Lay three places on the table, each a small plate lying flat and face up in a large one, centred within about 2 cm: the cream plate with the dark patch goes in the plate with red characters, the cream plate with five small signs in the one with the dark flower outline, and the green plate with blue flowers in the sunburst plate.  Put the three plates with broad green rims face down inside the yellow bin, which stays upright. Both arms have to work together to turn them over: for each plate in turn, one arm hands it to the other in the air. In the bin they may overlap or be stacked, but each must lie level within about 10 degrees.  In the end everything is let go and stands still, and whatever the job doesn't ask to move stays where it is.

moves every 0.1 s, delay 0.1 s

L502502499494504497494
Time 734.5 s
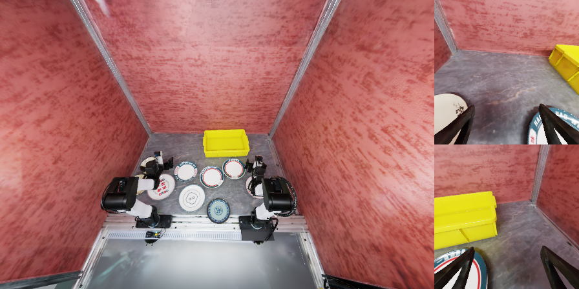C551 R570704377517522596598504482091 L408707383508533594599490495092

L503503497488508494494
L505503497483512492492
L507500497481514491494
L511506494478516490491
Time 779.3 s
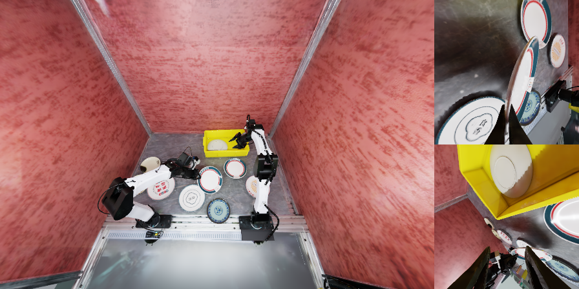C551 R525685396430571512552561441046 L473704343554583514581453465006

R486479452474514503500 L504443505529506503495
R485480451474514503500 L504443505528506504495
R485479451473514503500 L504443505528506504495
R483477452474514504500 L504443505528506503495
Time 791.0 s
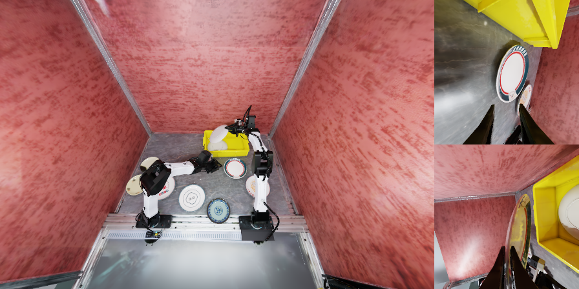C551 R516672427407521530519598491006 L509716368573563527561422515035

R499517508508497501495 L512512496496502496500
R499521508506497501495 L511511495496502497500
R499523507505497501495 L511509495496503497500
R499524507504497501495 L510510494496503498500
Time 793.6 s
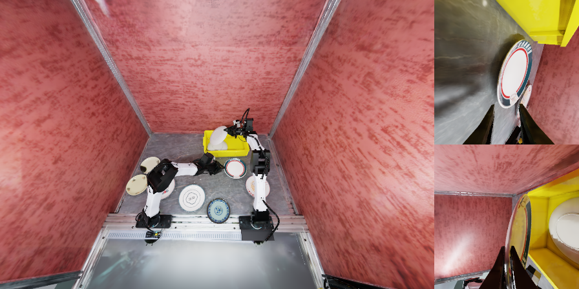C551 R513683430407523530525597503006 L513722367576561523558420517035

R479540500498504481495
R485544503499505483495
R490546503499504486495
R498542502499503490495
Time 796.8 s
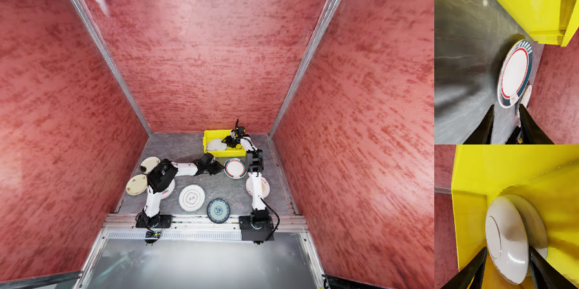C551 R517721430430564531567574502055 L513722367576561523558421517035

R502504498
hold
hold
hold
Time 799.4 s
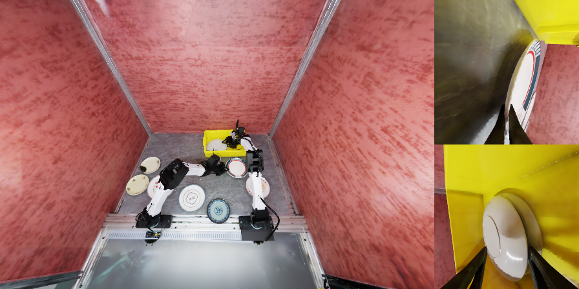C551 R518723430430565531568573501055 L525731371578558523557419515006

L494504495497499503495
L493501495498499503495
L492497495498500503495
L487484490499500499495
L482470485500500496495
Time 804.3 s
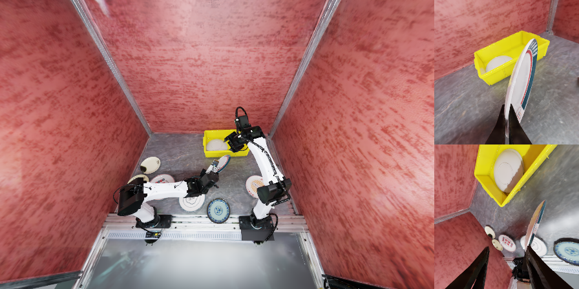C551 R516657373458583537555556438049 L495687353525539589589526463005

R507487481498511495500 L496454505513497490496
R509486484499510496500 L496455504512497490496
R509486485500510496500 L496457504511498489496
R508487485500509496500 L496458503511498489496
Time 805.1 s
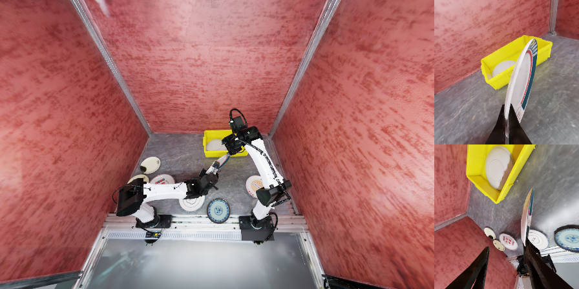C551 R513655366463586535550550429049 L494684353523533592587536466005

R511489494503505496500 L497461503508498486496
R511489494503505496500 L497462503507498486496
R510491495503505496500 L497462503507498486496
R510491495503504497500 L498465503506498486496
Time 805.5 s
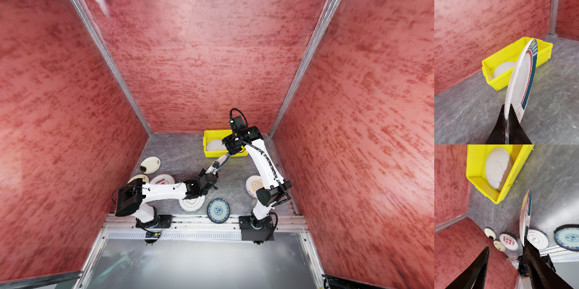C551 R514654365464587535549549428049 L494682353523531592587535466005

R509491495503503497500 L500474503505498489496
R507493497502503498500 L502487503503499493496
R504497499 L503496502501500497496
L503499501
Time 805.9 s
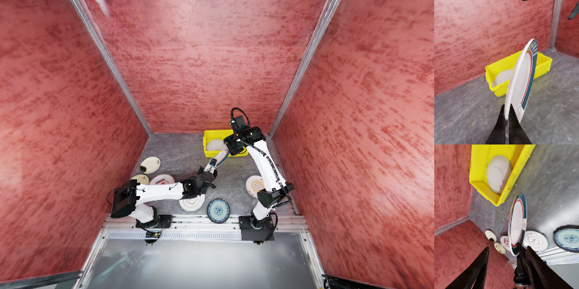C551 R516651364468586539548551428049 L493674354524523594591527470005

R499503501 L502501500
R499503501 L502502500
R498503501 L502502500
R499502501 L502502500
R498502501 L502502500
R499502501 L502502500
R499502501 L502502500
R499502501 L502502500
R499502501 L502502500
R495512504 L502502500
R491520507 L502502500
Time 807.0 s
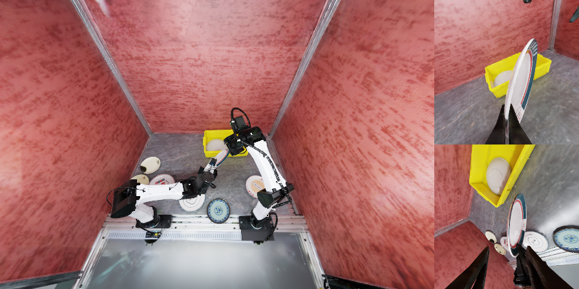C551 R516652364468587539548550428049 L493674354525523594591527469005

R491520507
R492514508501501502495
R493508509503501502495
R494509508503501502500
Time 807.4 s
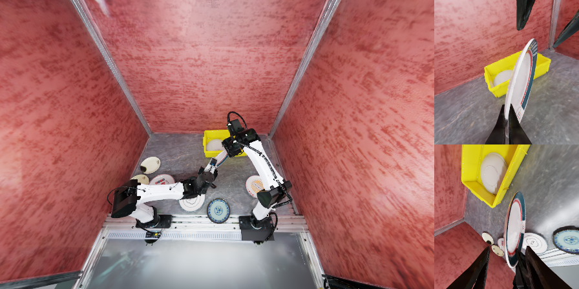C551 R514660366469588535549547426045 L494675354525524594591527469005

R494507507503501502500
R496502505503501502500
R497499504503501502489
R497500504503501501489
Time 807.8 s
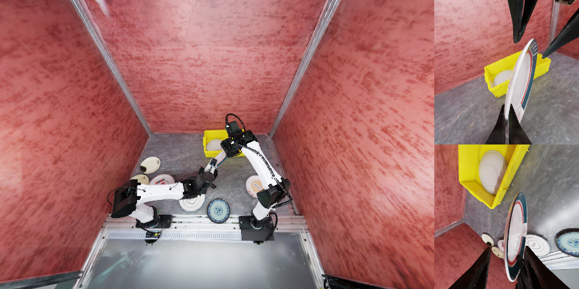C551 R512663367469588536548547426040 L494675354525524594591527469005

R497503503502501501494
R497505503
R498505504
R499502503
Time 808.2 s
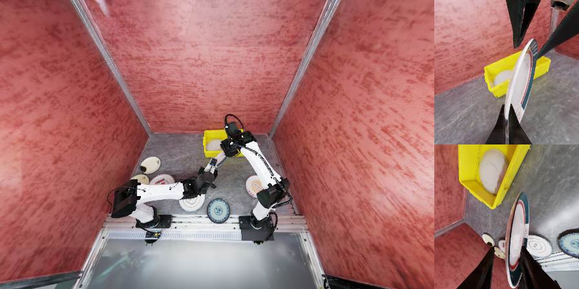C551 R511665368468588536548547426034 L494674354525524594591527469005

R500499502
R500498502
R501498501
R501498500
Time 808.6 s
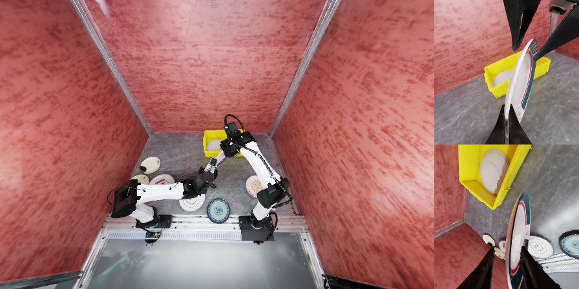C551 R511665369468587536547548426034 L494674354525524594591527469005

R501498500
R501498500
R501497500
R501497499
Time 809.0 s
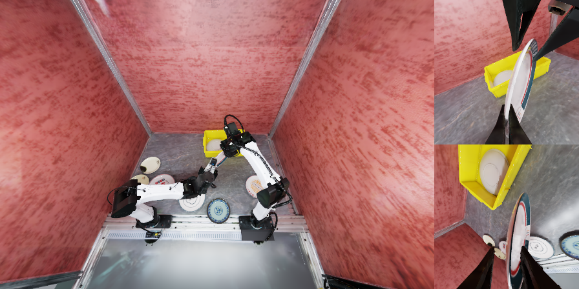C551 R511666369468587537547548426034 L494674354525524594591527469005

R501497499
R501498499
hold
hold
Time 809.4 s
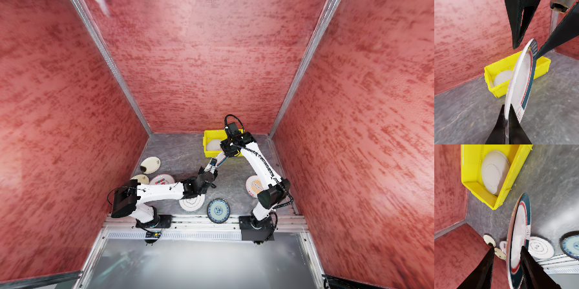C551 R511665369468587538547549427034 L494674354525524594591527469005

hold
R500501500500500500466
R500501500500500500466
R500500500500500500487
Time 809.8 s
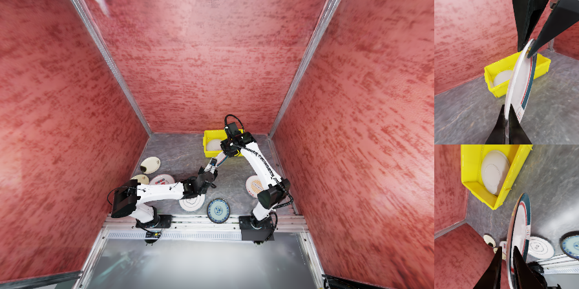C551 R511665369468587538548549427005 L494674354525524594591526469006

R500500500500500500495
R500500500500500500495
hold
R499494501502500502496 L499500500500500501526
R498488502504500503496 L499500500500500500526
R497488502504500503496 L496498487500500501522
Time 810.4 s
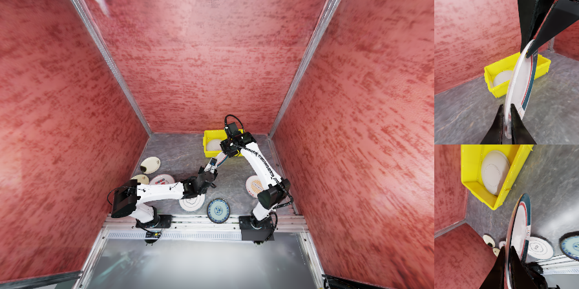C551 R511665369468587538547549427005 L494673354525523594592526469030

R497488502504499503496 L492497473
R499486517508495507496 L484499468498498503500
R501483532512490511496 L474501470496496504500
R500483530512490511496 L472507484496494504500
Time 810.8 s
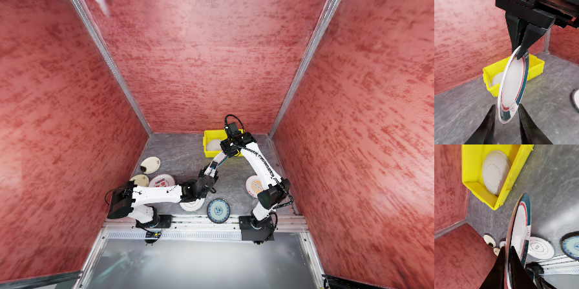C551 R511664370466586539547551428005 L495670347528523593591525467033

R499486535513488511496 L464519497492491508500
R494491536513485512496 L457527505489489511500
R491493534512484511496 L457527507489490511500
R493496538513484512496 L454523509488490511500
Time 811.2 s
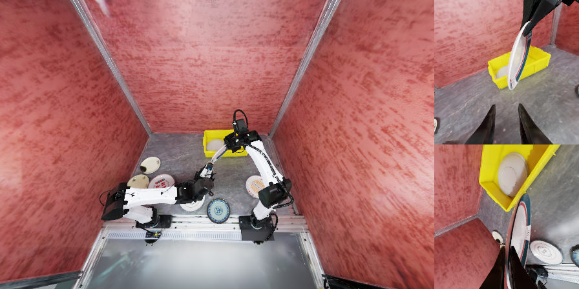C551 R514661380454577545545564438005 L485674346518531593592529473033

R493496539513484512496 L454522510487490510500
R493495537514484512496 L456522509486491509500
R493494539515484513496 L455524509485490510500
R493493539516483513496 L455525507484491510500
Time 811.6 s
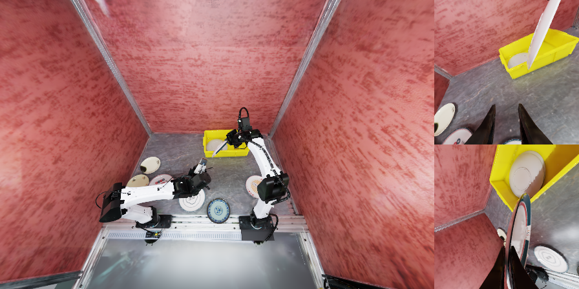C551 R515662390443568546544572447005 L473679351505541591592534480033

R493493537515483513496 L457524506485491509500
R494494537516483513496 L456524506485491510500
R494491538517483514496 L455524506484491510500
R495485536519483514496 L458522505485492509500
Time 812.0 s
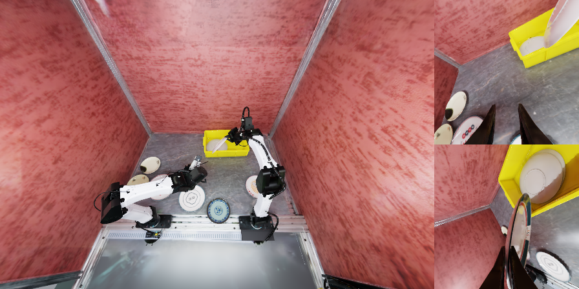C551 R516666399433561544542579455005 L462684355493551586591539485033

R495483537520483514496 L457523505484491509500
R496484537521483515496 L457525504484492510500
R496485534520483514496 L459525504484492510500
R497488534520483514496 L459527504483492512500
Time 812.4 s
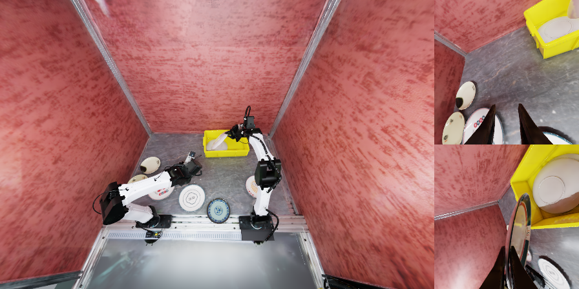C551 R516668411422546542535588468005 L448688360478560577590543492033

R498489535520482514496 L459529504482492512500
R499489532519483514496 L461527503482493511500
R499494529519484513496 L459526502482493511500
R500498525518484513496 L459525503482493511500
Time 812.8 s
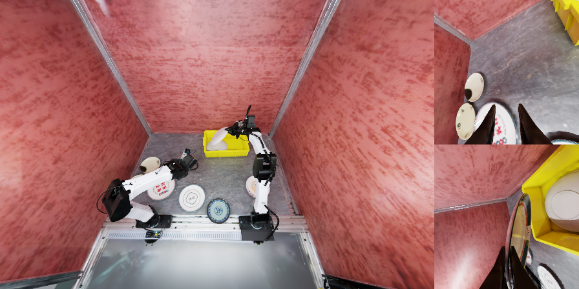C551 R516671421414534538529594480005 L438693364467566568587549494033

R499498522517485512496 L461524502482493511500
R498507516514488509496 L461525502482493511500
R497516510512490507496 L460525501481493511500
R497518506510492506496 L461524500482493510500
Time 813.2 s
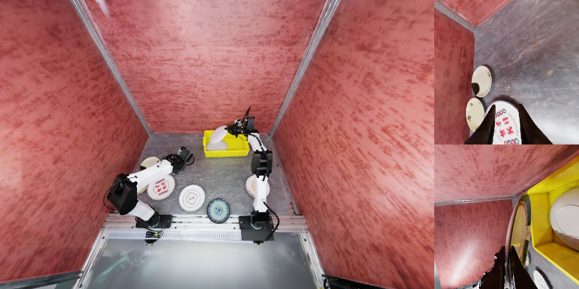C551 R516676428409524534522597490005 L426699369455570556583556496033

R498514503508493505496 L460524500481492510500
R499509501506494503496 L459524500481492510500
R499502500506494503496 L462522500482492509500
R499498498506495502496 L460522498481492510500
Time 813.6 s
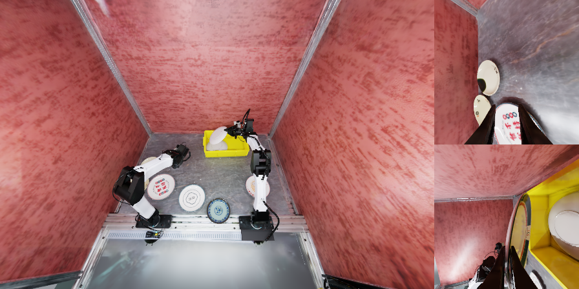C551 R515680430408520533519598494005 L413705374443572540578562498033

R499499498505495502496 L459522498481492510500
R500500498504495502496 L461520498482492510500
R500501499503496502496 L461521496482492511500
R501502500502497501496 L464519495483493511500
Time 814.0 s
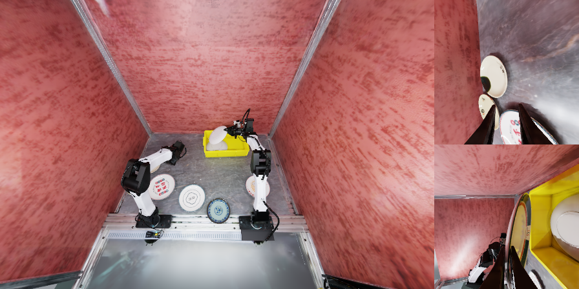C551 R515680429406518530518598498005 L403711379436572526575567497033

L467517493483494510500
R502498501 L473513490485495509500
R502495501 L480513488487496508500
R501494501 L486514486489498506500
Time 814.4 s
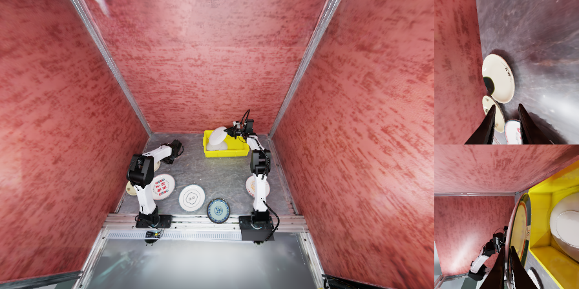C551 R515681429406517529517598498005 L396715381431571516571570496033

R500496501 L488516486490498505500
R500497501 L489515486491498505500
L489515486492498505500
L490514486492499505500
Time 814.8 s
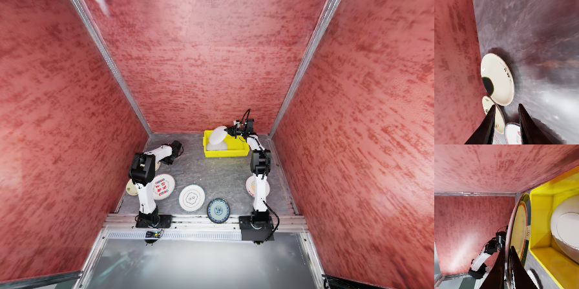C551 R515680429406517529517598500005 L395718381430570514570571495033

L490514486492498505500
L489515485492498505500
L490514484492498504500
L490511484492498504500
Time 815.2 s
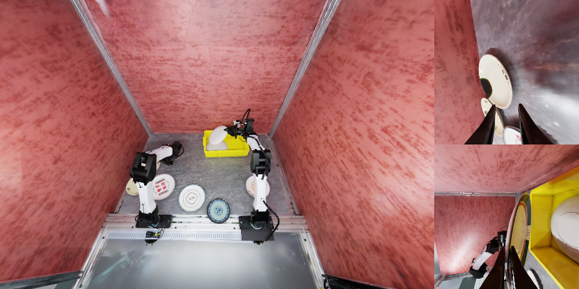C551 R515680429406517529517598500005 L394720382430570514570571495033

L491508484492499504500
L491508483492499504500
L492508483492499504500
L492508482492499504500
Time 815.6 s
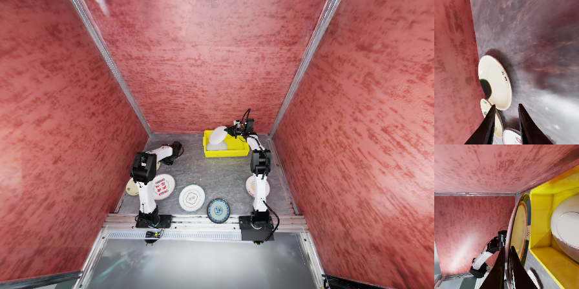C551 R515680429406517529517598499005 L394721382429569514570572495033

L493507483492499504500
L494505487493499503500
L497502492496499502500
L498500496
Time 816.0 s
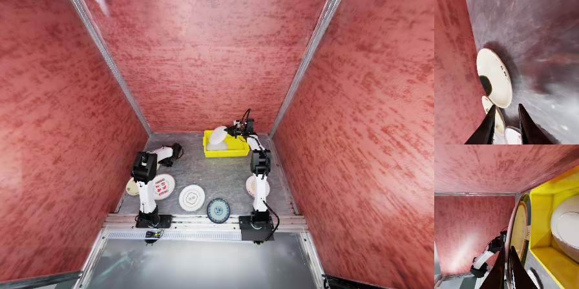C551 R515680429406517529517598499005 L392723378427568509567573491033

hold
hold
hold
hold
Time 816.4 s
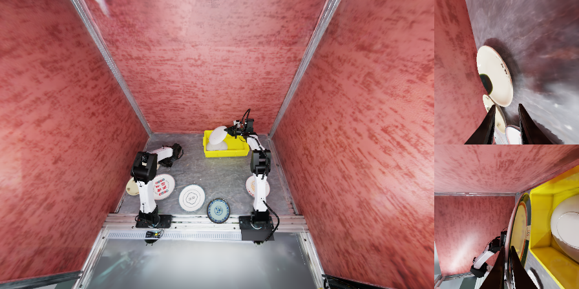C551 R515680429406517529517598499005 L392723378427567508567574490033

hold
R491513500500500493496
R482525500500500486496
R482525499500499486496
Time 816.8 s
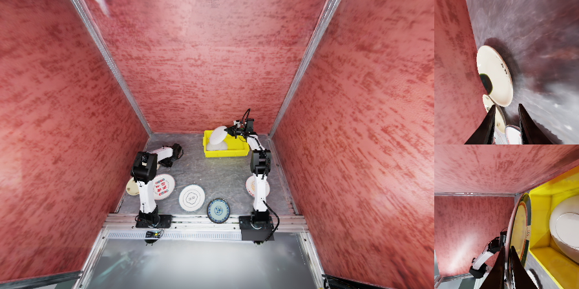C551 R515680430407519530520598500005 L392723378427567508567574491033

R477535496498498483496
R473544493497498481496
R480537494497499485496
R486539493496499489496
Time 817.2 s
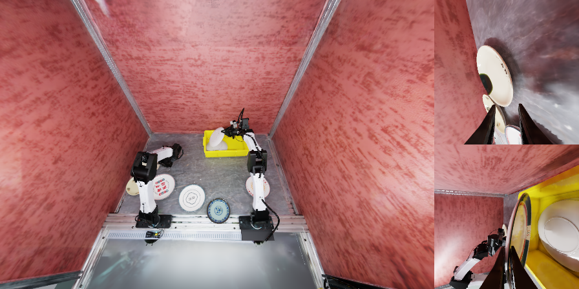C551 R508689431411535529538593502005 L392723378427567508567574491033

R491538495497499492496
R494537497499499494496
R496539497498499496496
R498534497498499498496
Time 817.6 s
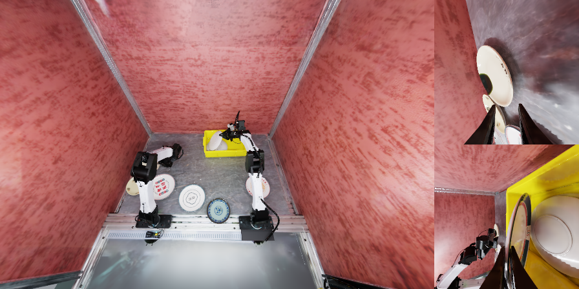C551 R506696430413540528542591502005 L392723378427567508567574491033

R499534497497500497496
R502539497496501494514
R506545498495502492511
R511551498494503489520
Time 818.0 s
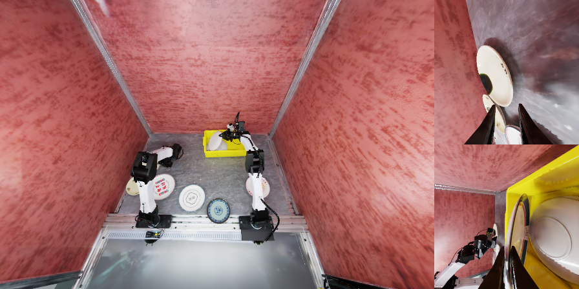C551 R506698430413540529543590505012 L392723378427567508567574491033

R512548495495502489511
R514542494496502488513
R516539494496501489507
R513532494496501491500
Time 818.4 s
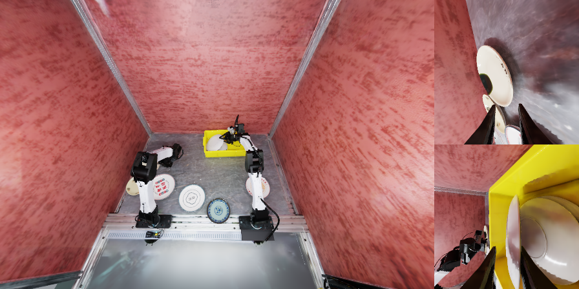C551 R509707431418548530551586504032 L392723378427567508567574491033

R513532494496501492508
R512530494496501492508
R511529494496501492505
R510528493495501493500
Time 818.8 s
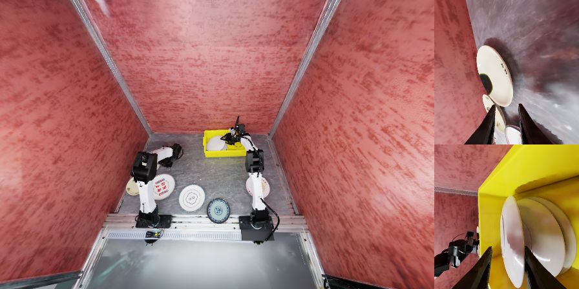C551 R513712431422554532558581504041 L392723378427567508567574491033

R509528493495501493514
R508528493495501493514
R508528493495501492507
R507528493495501492500
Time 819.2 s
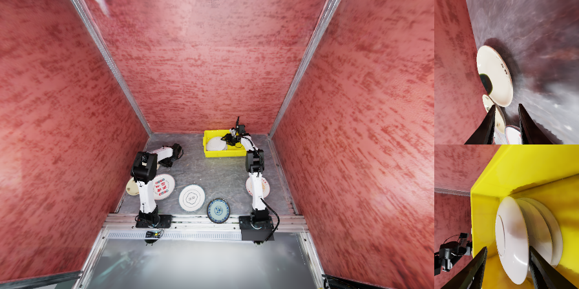C551 R515714431426558533563578504055 L392723378427568508567574491033

R507527493495501492500
R505523493495501494500
R503520493496500496500
R501517493496500498500
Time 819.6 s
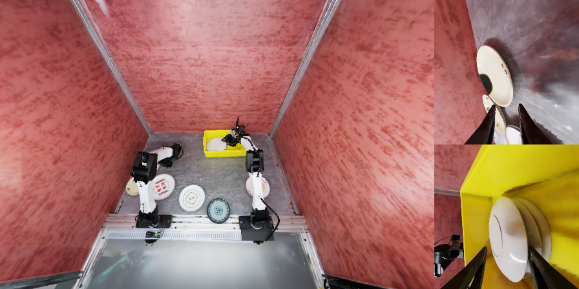C551 R517717431429562533567575503055 L392723378427568508567574491033

R501516492496500498500
R500516492495500499500
R500515493496499499500
R499510494497499500500
